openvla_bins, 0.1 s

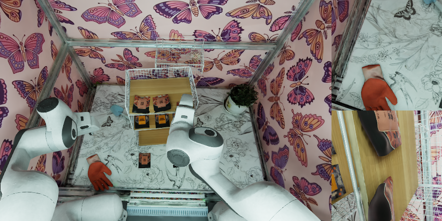R 78 2 793, 15 -50 85, 11 -85 -51, 6. L -393 117 864, -1 49 87, 95 -27 16, 78. Camera 1133, 1 -49 -87

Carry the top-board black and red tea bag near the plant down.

128 128 128 128 128 128 0 128 128 128 128 128 128 255
